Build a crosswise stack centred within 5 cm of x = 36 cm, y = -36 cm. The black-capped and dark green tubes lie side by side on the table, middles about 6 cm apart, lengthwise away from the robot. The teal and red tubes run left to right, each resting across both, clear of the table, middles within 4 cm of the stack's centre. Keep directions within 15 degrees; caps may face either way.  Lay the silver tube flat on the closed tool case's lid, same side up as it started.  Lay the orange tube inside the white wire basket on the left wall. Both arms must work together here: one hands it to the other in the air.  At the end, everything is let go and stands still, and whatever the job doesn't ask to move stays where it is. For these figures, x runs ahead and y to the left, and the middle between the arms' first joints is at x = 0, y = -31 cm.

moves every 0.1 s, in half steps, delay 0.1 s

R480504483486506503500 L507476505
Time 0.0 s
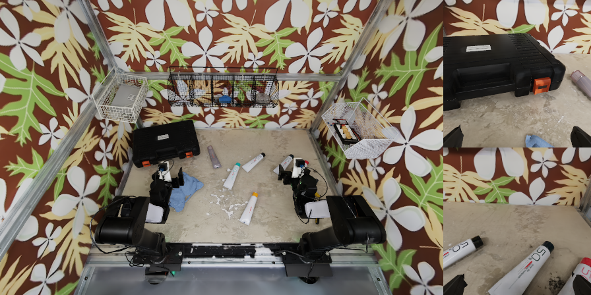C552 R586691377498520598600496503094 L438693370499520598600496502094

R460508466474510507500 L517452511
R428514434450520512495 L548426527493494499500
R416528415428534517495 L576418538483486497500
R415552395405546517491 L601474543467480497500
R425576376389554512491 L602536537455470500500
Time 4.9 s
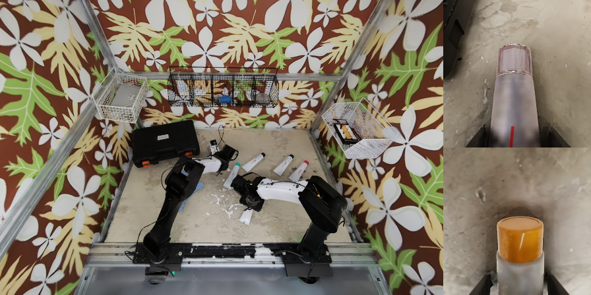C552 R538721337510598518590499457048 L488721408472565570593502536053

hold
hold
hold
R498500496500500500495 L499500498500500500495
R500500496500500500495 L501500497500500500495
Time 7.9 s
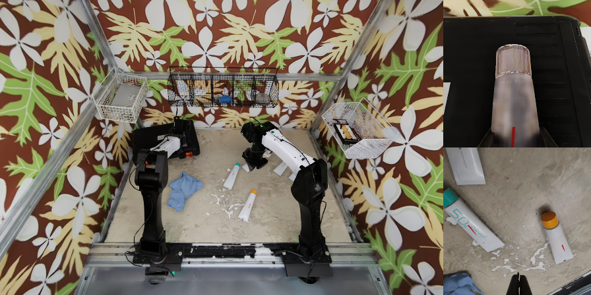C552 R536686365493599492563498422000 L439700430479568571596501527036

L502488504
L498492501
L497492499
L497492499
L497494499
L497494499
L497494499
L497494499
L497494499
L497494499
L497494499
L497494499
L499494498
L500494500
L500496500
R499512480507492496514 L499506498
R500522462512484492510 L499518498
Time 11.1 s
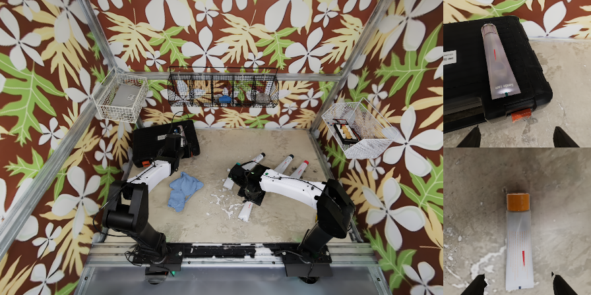C552 R536701337510598518589499455059 L453681392508554584600495494064

L598476358532572497500
L597482356529570496500
L594488355526570498500
L579498383518558500500
L563506409512548501500
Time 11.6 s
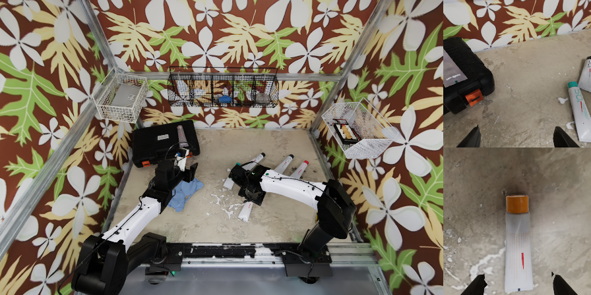C552 R536701337510598518589499455059 L466674366539534585591497459064

L542520449502532504500
L526534471494520505500
L518538486491512505500
L515538490489510505500
L513538491489510505500
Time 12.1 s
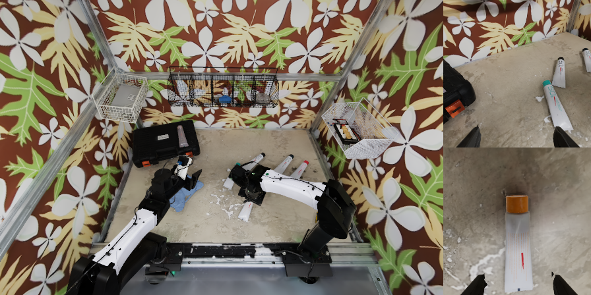C552 R536701337510598518589499455059 L471671358550528582585500448064

L512536492489508505500
L509534491490508503500
L505526493492504502500
L503514496
L500504500
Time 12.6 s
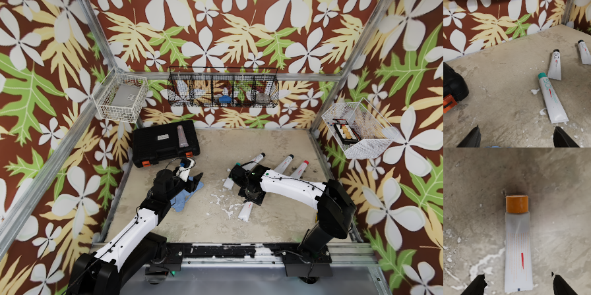C552 R536701337510598518589499455059 L473675357553532579583499445064

hold
hold
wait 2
R502528504
R503554510
R503580514
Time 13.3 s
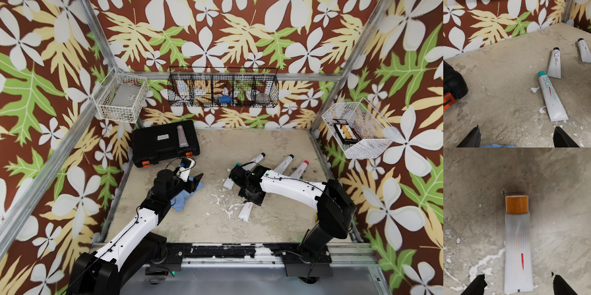C552 R536703337510598518590499455059 L473676357553533578583499444064

R500594522
R497588524
R494574523
R489546522502498504495
R489532519502498504495
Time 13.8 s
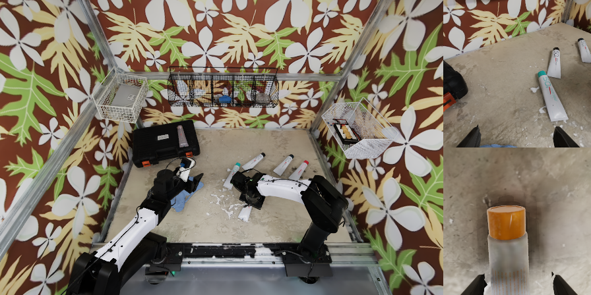C552 R538718339511598518589498455057 L473676357553533578583499444064

R493522513501498502491
R496518506498498501493
R501516502497500499495
R501516502
R502516499
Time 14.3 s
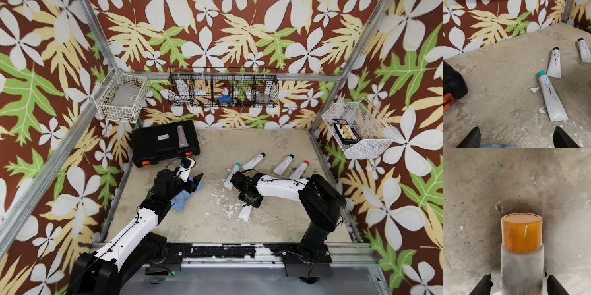C552 R537719340509598520590501456048 L473676357553533578583499444064

R502516499
R504514498
R502508499
hold
hold
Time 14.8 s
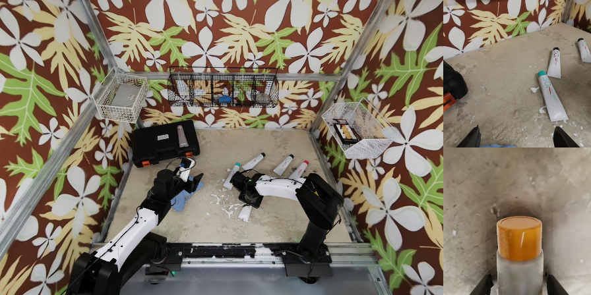C552 R537720340510598518590499456048 L473676357553533578583499444064

hold
R499500498500498500495
R498500496500498500495
R499498498500500500491
R500498500500500500491
R499472503500500500491
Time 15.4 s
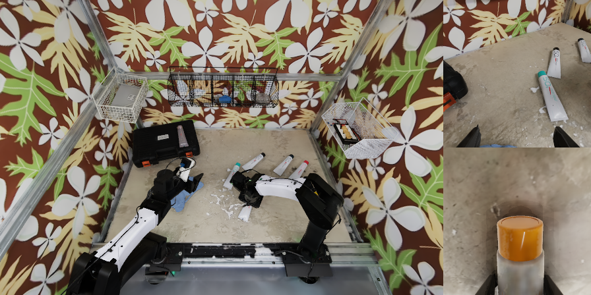C552 R537721340509598518590499456038 L473676357553533578583499444064

R499446507500500500491
R497408517500500500491
R496374531503500501491
R495356552494516510495
R502354562483532515495
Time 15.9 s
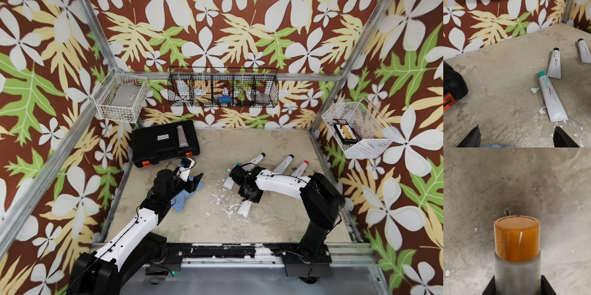C552 R536711344509598517589499455032 L473675357553533578583499444064

R508374577468550521495
R509402579456562523506
R510440554452556520500
R507456526455546518500
R504468487467528510500
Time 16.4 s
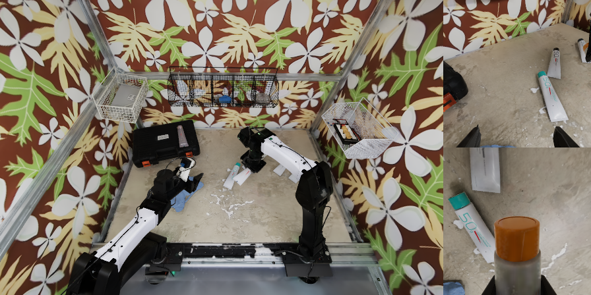C552 R535690367496600504570506429032 L473675357553533578583499444064

R499474471478514505500
R497482468485506501500
R497486477489504501500
R494486485494504501500
R495488489
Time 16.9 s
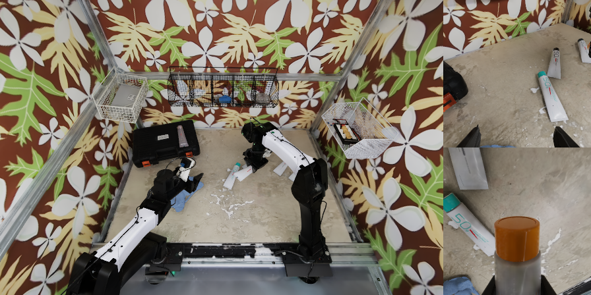C552 R536687366493600493564499423032 L473675357553533578583499444064

R495490494
R495494496
R498498496
hold
hold
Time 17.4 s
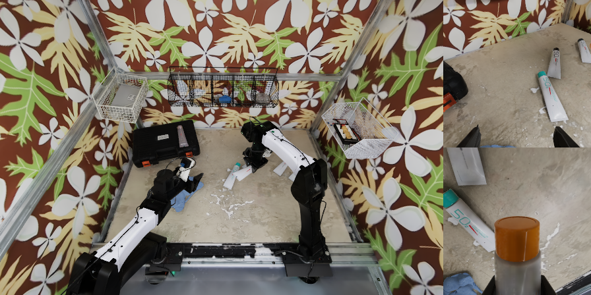C552 R536686365492599492563498422032 L473675357553533578583499444064

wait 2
L526500485505510497505
L552500471508520494505
L597500448515536486511
L624506430521546480509
L633510439519540481508
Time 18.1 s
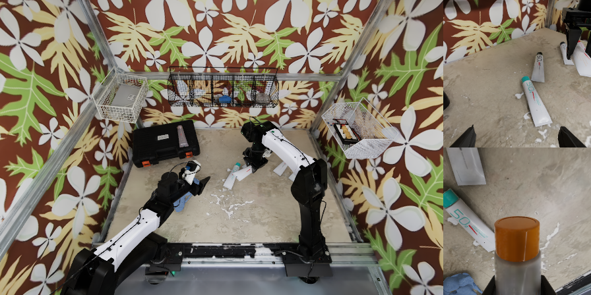C552 R536686365492599492563498422032 L483675352564527572575499434074

L628502457518528482500
L612492494516510483500
L599488521514498484500
L577478548513490486500
L562470560512488485500
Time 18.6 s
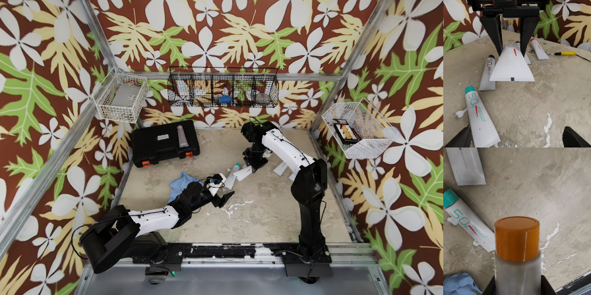C552 R536686365493599492563498422032 L510683344579524557559499419080

L550472558511490487500
L544488551508492489500
L527496531505496493500
L510498515504496494500
L499494503
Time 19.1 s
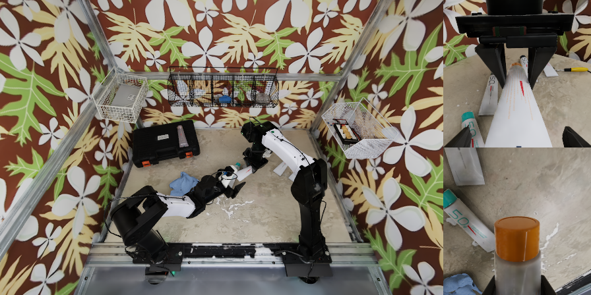C552 R536686365493599491563498422032 L520681354577518561562500421080

L496494502
hold
hold
L497504499
L497506499
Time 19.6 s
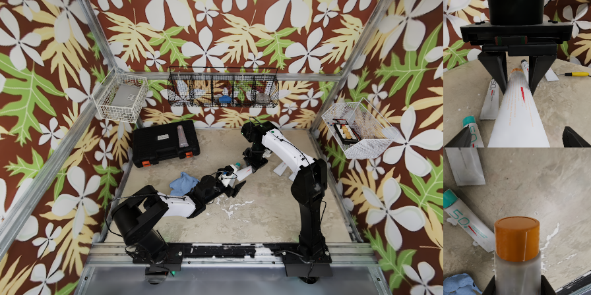C552 R536686365493599492563498422032 L521679354577515562563500422080

L497510499
L496512497
L498512496
L498510496
L499506498
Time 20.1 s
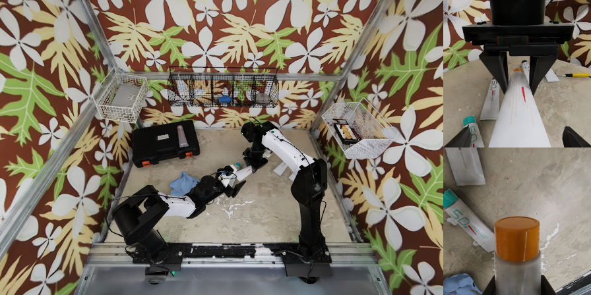C552 R536686365493599492563498422032 L520680354577515562563500422080

hold
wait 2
L500502500499500503495
L500500500499500503495
L500500500499500503491
L500500500500500500491
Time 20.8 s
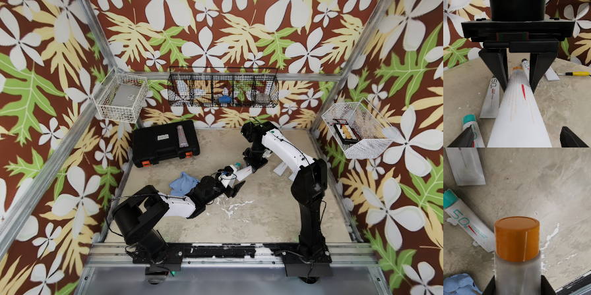C552 R536686365493599492563498422032 L520681354577516562563500422074

L500498500500500500491
L500496500500500500491
L500496500500500500491
L500494500502500499491
L500494500502500499491
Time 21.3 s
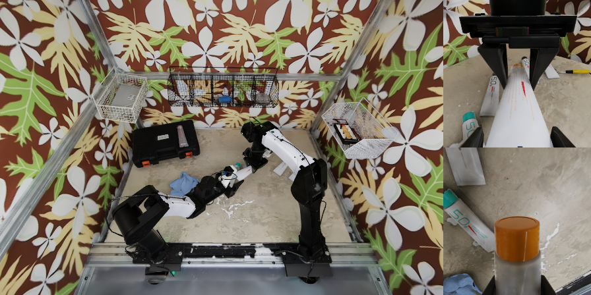C552 R536686365493599492563498422032 L520681354577517562563499422057

L500492500502500499491
L500492500502500499491
L499492503502500499491
L499492503502500499491
L499492503502500499491
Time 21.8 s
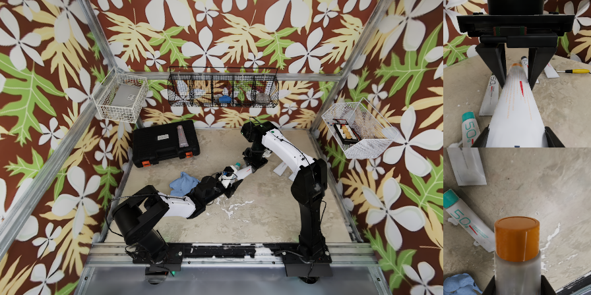C552 R535686365492599492563499422032 L520681354577517562563499422045

L501494502502500499495
L501494502502500499495
R502498499500500500529 L501492502501500497495
R502498499500500500529 L501492502501500497506
R513484507503500496517 L486486489
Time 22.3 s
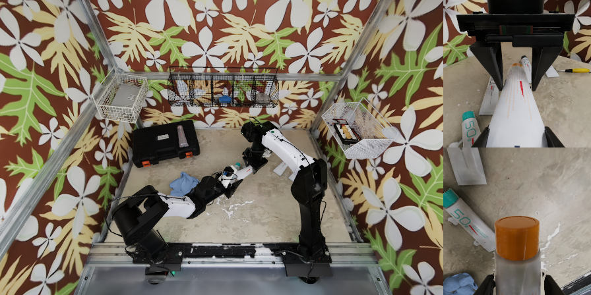C552 R535686365492599492563499422051 L520682354577518562563499422045

R525470514504500495500 L471478474
R548474536520500478500 L456466462
R567484556532498461500 L446466456
R560526586534498456500 L431456466498496501500
R541556616534496460500 L418450477497492504500
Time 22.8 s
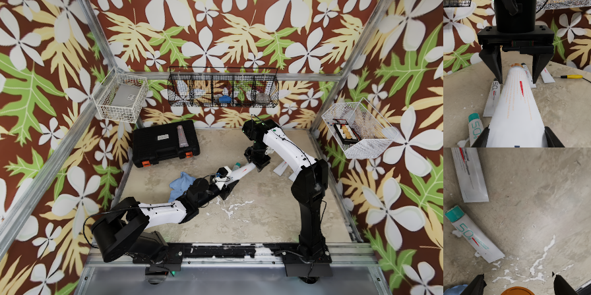C552 R541684369503600500563498422060 L514672348577512563563500422045

R521584638532496466500 L397444501497478504500
R514602650531496468500 L386444518497468504500
R512584629527496475500 L378440533498462501500
R507556606526496480500 L378440542496458502500
R504520574521498489500 L376434548496458500500
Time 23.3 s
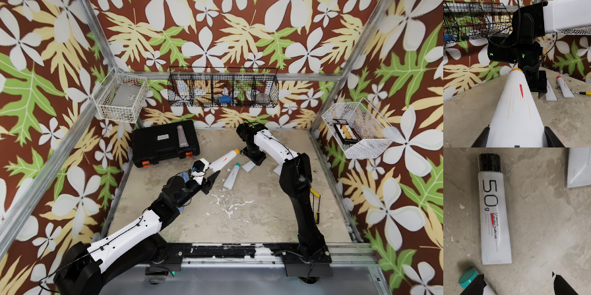C552 R545700388523596513564495423060 L491654350565505576576501435045

R501502551517498494500 L377426545497458499500
R504500529510500497500 L376424539498460496500
R503502523507500496500 L378422533498462496500
R504504521 L380420530498456496500
R501504520 L380418528496448497500
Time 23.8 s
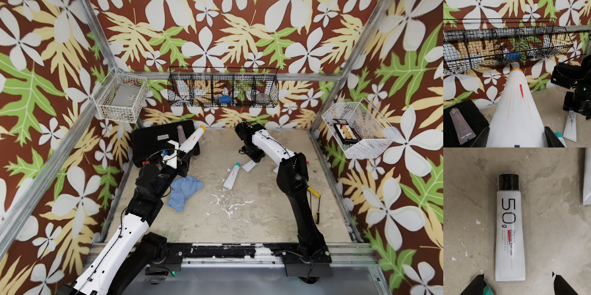C552 R545701394526595519565498424060 L463635358536500593593502464045

R503506514 L379416526494442496500
R503508510 L366418528494434496500
R501504506 L360424529494430496500
L362436528491432496500
L386454523489444497500
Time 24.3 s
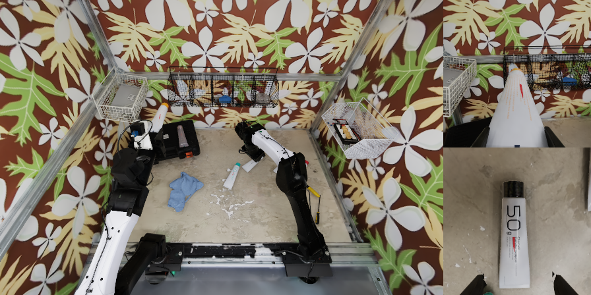C552 R545702396527594521564498424060 L439613362499495600600501501045

L407464516492454497500
L446490512492472497500
L470502507494484496500
L485506506496492497500
L490504507498494496500
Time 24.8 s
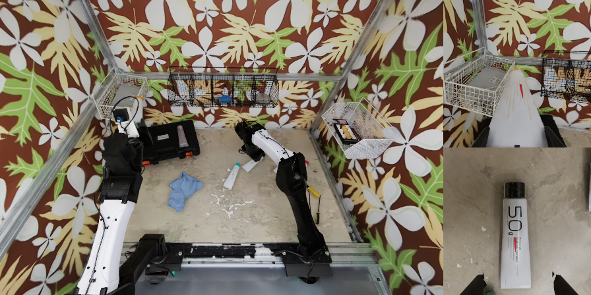C552 R545702396527594521565499424060 L426607364477500597597502523045

L493500508
L493500508
L495498507
L498496505
L498494501
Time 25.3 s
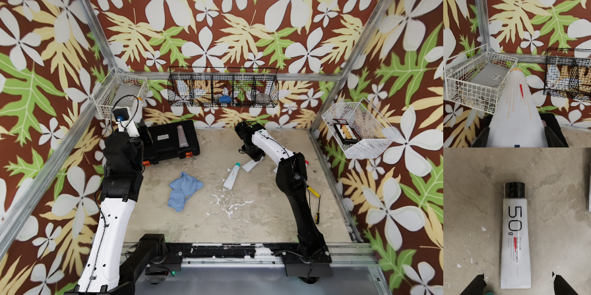C552 R545702396527594521565499424060 L425608365475501597597501525045

L500496500
hold
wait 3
R507526510 L482498518500504500500
R515552521 L463500537
R524582528498502501500 L432502569498508501500
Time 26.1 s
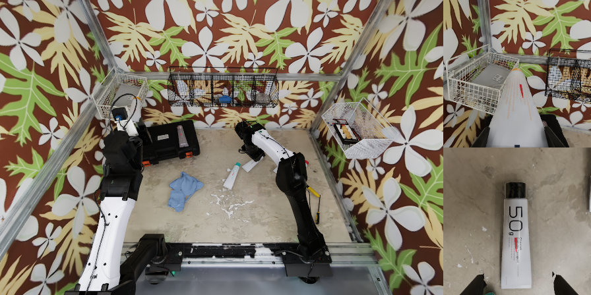C552 R545702397527594522565499424060 L423608366473501596596500527045

R532606528 L421502592497516499500
R528598524 L416502608497522499500
R517580520 L419496614499528498500
R506548515502498504495 L440494607496530502500
R501532511505498504495 L456496599493530504500
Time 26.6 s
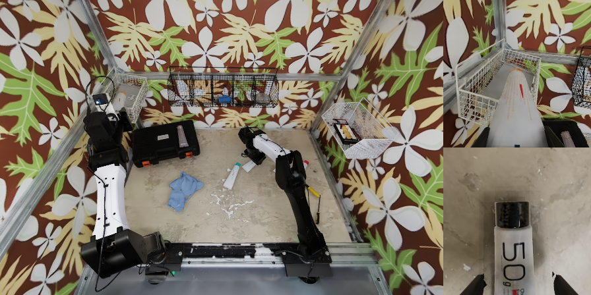C552 R551718401528594520563497423058 L398611387474508596597499526045

R500522504502498504491 L479506590477530507500
R502518499499500503493 L488520582463528510500
R502510499 L496542576450526512500
R502508499 L499568572440524510500
R504508498 L503588555440518506500
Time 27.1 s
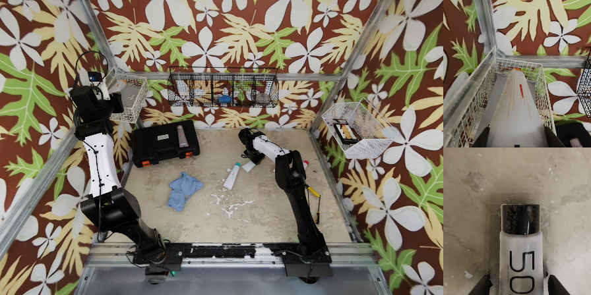C552 R550720402528594521564499423049 L392607404485517597599507514045

R504508498 L508596538442514501500
R503508496 L513600520446508496500
R500508496 L516588514453506495500
R500508496 L516574505464504496500
R498504496 L513564498470504495500
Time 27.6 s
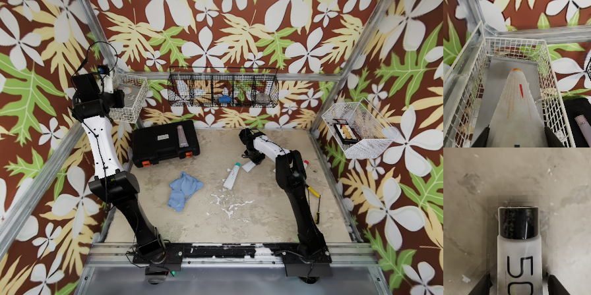C552 R551720402527594521564499423049 L390615413488540591599512508045

L512554494478504496514
L510538497485504497511
L509534500487504497507
L509534500487504497500
L510530502489504497500
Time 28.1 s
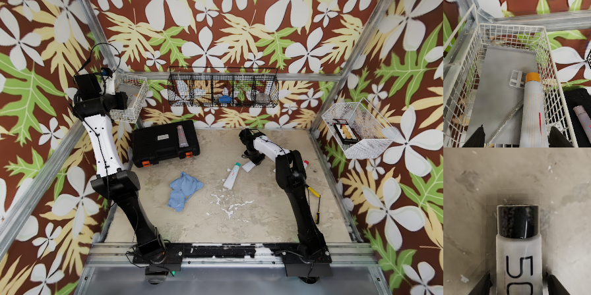C552 R551721402527594520564499423049 L390618412488545588599512507057

L506524504492502497500
L505518504
L502510504
hold
hold
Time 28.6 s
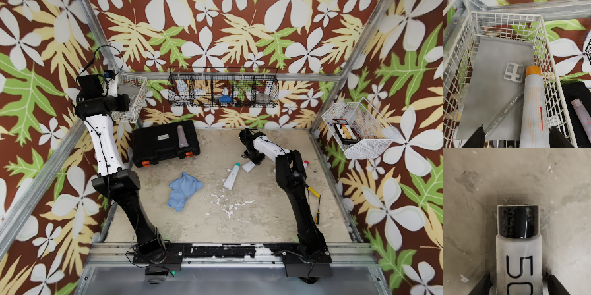C552 R551721402527594520564499423049 L391622412490549586599511505057

hold
R499500498500500500495 L505488479
R496500497500500500495 L509474457
R499498498500500500491 L526458424523492493500
R503498496499500498491 L543440390548484484500
R508470494499500498491 L584452383547490483500
R510442488497500499491 L605472401535498480500
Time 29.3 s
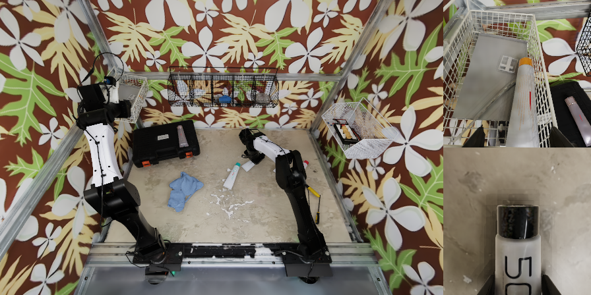C552 R551721402526594521564500423037 L397622400490544589599508508057

R527412473497492499491 L618496450517510489500
R540382459500484500491 L632530464501518493500
R557376448505444502491 L637548461489520497500
R568384445509406504495 L635558453484520499500
R574416446510382506495 L633564452479518502500
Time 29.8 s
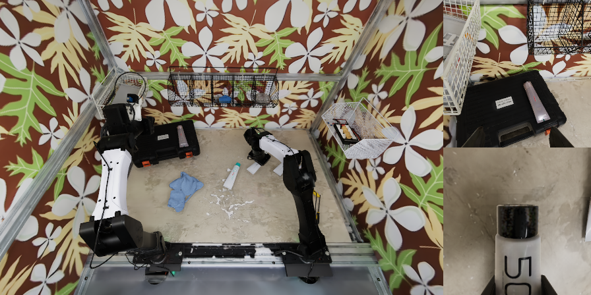C552 R560710389524595518577493437033 L429631388506545589600500493057

R566442462514370509495 L627576453474516502500
R543460483518386509506 L620590458465512507500
R521466498520402508500 L613604462456510511500
R495462521521434510500 L609610467453508513500
R482462531520458508500 L603624474449508515500
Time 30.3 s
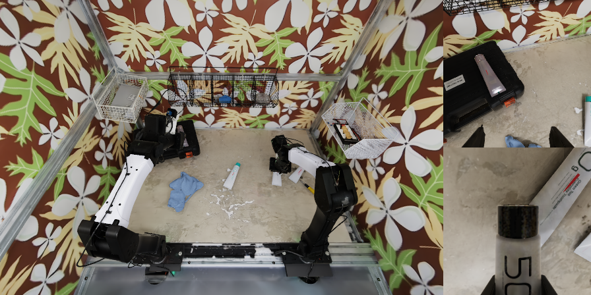C552 R574707378507597524599496487033 L456647382518562576597501476057

R481462532519476506500 L600622476450508517500
R484462526517486507500 L601610477455508517500
R488464524516492505500 L604602480456508516500
R489464522516496505500 L605602482456508516500
R492466520513498504500 L607604481460508514500
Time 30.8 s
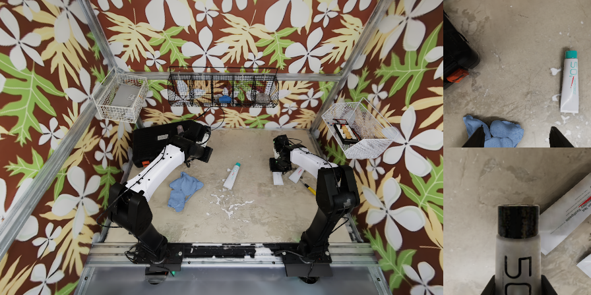C552 R573706380502596527600498501033 L482673377519586548592501462057

R495474516511500503500 L606606479462506513500
R497486511505500502500 L607602477475500508500
R497494508 L610596482487496505500
R498496505 L589574486496492500500
R498496505 L574550500504490498500
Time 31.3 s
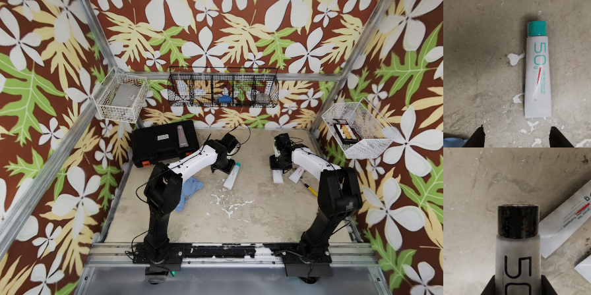C552 R572703381500595532600499502033 L506698372514595526589500453057

R498496505 L540516516507488496500
R500498504 L517494520509488495500
L500486522508490498500
L495486516506492499500
R501504497 L494488514504492500500
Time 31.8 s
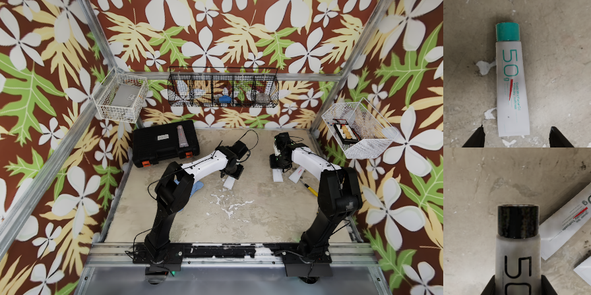C552 R572702382500594533600500502033 L515704371515595527589499454057

R501504497 L493488513503492501500
R501504497 L494490510503494501500
R501504497 L492494506
R501504497 L489502501
R501504497 L492504497
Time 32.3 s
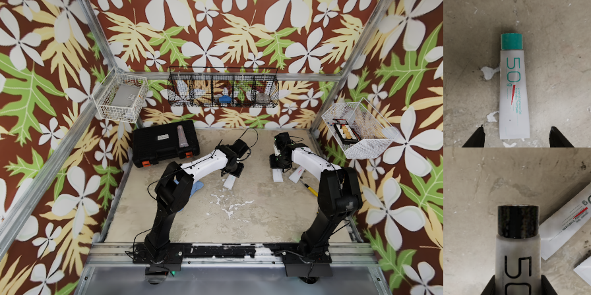C552 R572702382500594533600500502033 L515702373515594530590499457057

R501504497 L495504498
R501504497
R501504497
R501504497
R502504499
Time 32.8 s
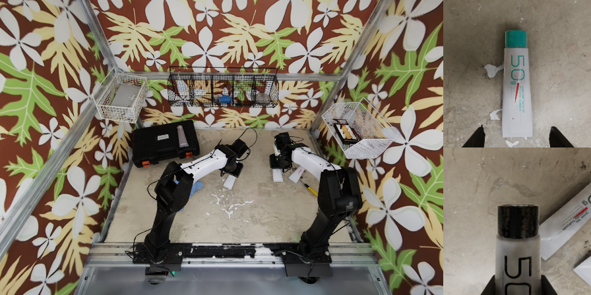C552 R572702382500594533600500502033 L514702373514595529591500457057

R502504499 L506528512
R501504497 L514554527
R501504497 L519580537
R501504497 L523590544
R501504497 L523572540
R501504497 L525550536506502495500
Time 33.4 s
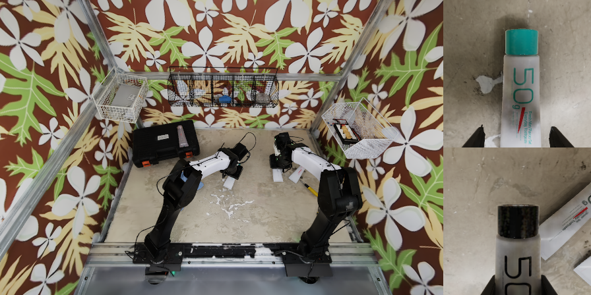C552 R572702382500594533600500502033 L515718377510596526591502459057

R501504497 L524522528507502492495
L521508523507504492495
R501504497 L514500515506504495493
L512500510504504495500
L510500506
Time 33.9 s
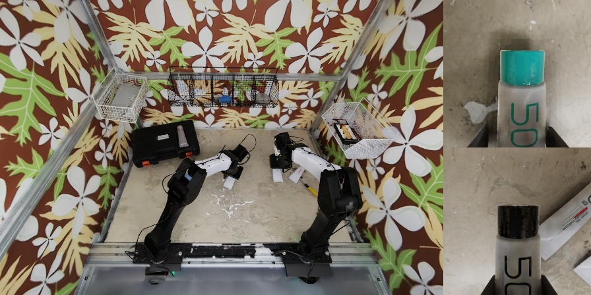C552 R572702382500594533600500502033 L516721380512595528591501459049

L509502504
L509502504
L506502504
L506502504
L505502502
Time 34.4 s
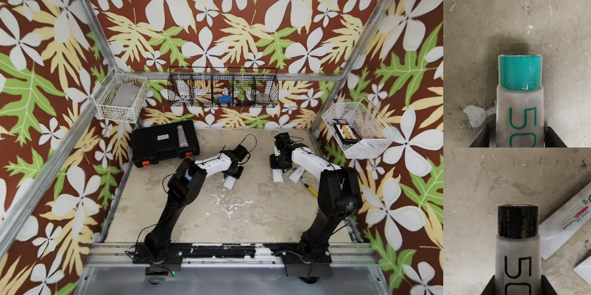C552 R572702382500595533600499502033 L517721380513595529591501458048

hold
hold
hold
hold
hold
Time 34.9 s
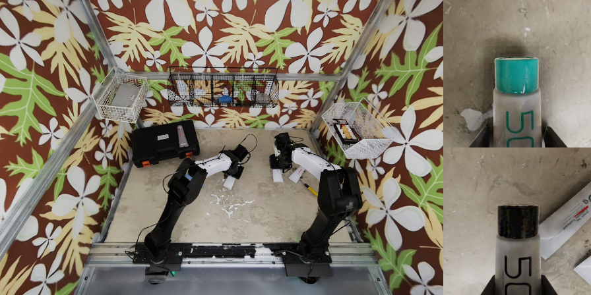C552 R572703382500595532600499502033 L517721380514595529590500457048

L499498498500500500495
L498500496500498500495
L499498498500498500491
L500498500500498500491
L493472499500500500491
L487448500500500500491
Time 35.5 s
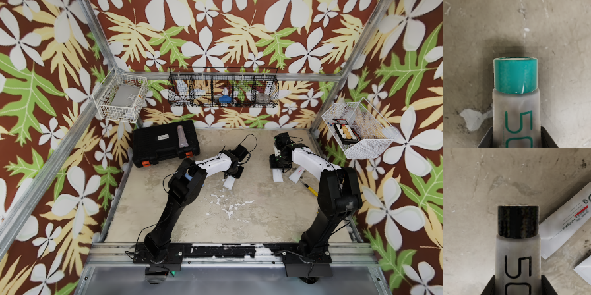C552 R572703382500595532600499502033 L518721380514595529590500457036

L470412502500498500491
L455380505502498499491
R474500498 L432350508505518497495
R450500494 L414332508506536495495
R404498488 L393340506506554495495
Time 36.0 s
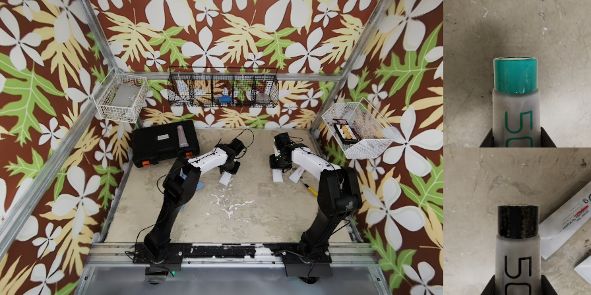C552 R571703382500595532600499502033 L510710382513596526589500455035

R371494485 L379360501504564498506
R351488486 L368402493502576499500
R349482490504508503500 L365434486500584500500
R353484490505512502500 L371478481499588498500
R357488488503514501500 L379508479499588498500
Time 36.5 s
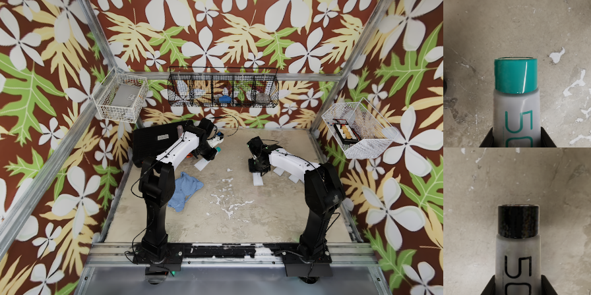C552 R542704378499595531600499507033 L482692388523595522570499429035

R379502488502514499500 L415522474500576496500
R398514489502512499500 L447530471500564496500
R443540493502512499500 L484522472499546494500
R471558497502510499500 L509514473497530495500
R492558506504510498500 L515508477495518494500
